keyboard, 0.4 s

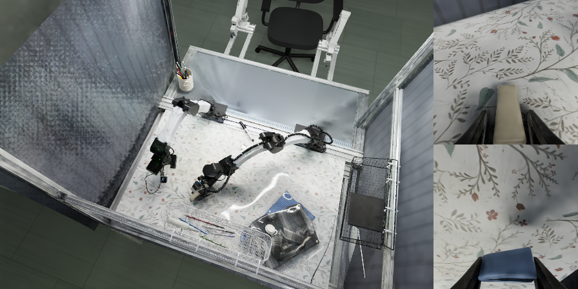R -257 1391 573, 0 99 11, -100 -1 6, 57. L -102 1435 419, -64 52 -57, -65 2 76, 44. Camera 1448, 0 89 45, 100 0 0

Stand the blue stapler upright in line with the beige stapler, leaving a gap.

R> a13 r2 s14 k11 x4 L> d21 r28 w28 k2 e8 l7 x1
